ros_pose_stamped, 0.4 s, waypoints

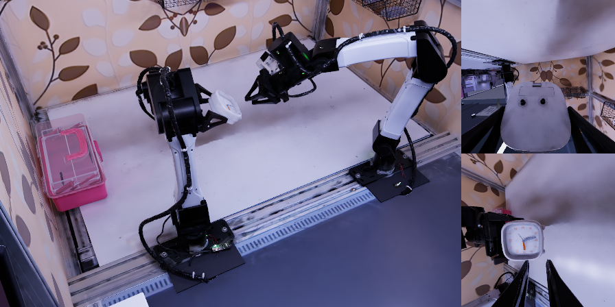R 257 2 192, 48 55 -68, -6 -75 -66, 23. L 298 93 160, -9 -93 -35, 98 -14 11, 88. Camera -621 516 950, 64 -33 -69, -45 -89 0
right_pose: {position: {x: 0.2574, y: 0.0022, z: 0.1923}, orientation: {x: -0.910, y: 0.114, z: -0.221, w: 0.333}}
right_gripper: {position: 0.0232}
left_pose: {position: {x: 0.2975, y: 0.0929, z: 0.1600}, orientation: {x: 0.640, y: 0.515, z: -0.399, w: 0.407}}
left_gripper: {position: 0.0882}

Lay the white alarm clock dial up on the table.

right_pose: {position: {x: 0.2573, y: 0.0024, z: 0.1924}, orientation: {x: -0.910, y: 0.113, z: -0.220, w: 0.333}}
right_gripper: {position: 0.0240}
left_pose: {position: {x: 0.2982, y: 0.0959, z: 0.1633}, orientation: {x: 0.613, y: 0.548, z: -0.419, w: 0.385}}
left_gripper: {position: 0.0481}
